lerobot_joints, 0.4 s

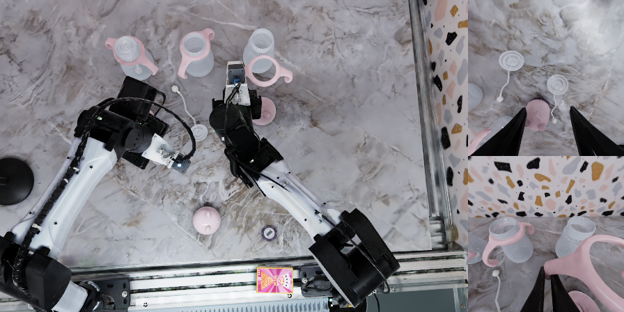R joints 36 112 66 15 31 17, 472 -72 128, 90 1 -43, 1 -100 0, 10. L joints -27 113 91 -63 5 98, 348 121 93, 3 -13 -99, -83 55 -10, 63. Camera 221 -45 943, 10 -2 -99, -6 -100 1
{"right_j1.pos": 35.9, "right_j2.pos": 111.8, "right_j3.pos": 66.2, "right_j4.pos": 15.3, "right_j5.pos": 31.0, "right_j6.pos": 17.4, "right_grip.pos": 11, "left_j1.pos": -26.6, "left_j2.pos": 112.9, "left_j3.pos": 91.3, "left_j4.pos": -63.4, "left_j5.pos": 5.2, "left_j6.pos": 97.9, "left_grip.pos": 67}

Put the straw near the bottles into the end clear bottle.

{"right_j1.pos": 36.0, "right_j2.pos": 111.9, "right_j3.pos": 66.7, "right_j4.pos": 15.2, "right_j5.pos": 31.1, "right_j6.pos": 17.4, "right_grip.pos": 0, "left_j1.pos": -26.9, "left_j2.pos": 114.4, "left_j3.pos": 90.6, "left_j4.pos": -66.3, "left_j5.pos": 5.3, "left_j6.pos": 98.6, "left_grip.pos": 66}
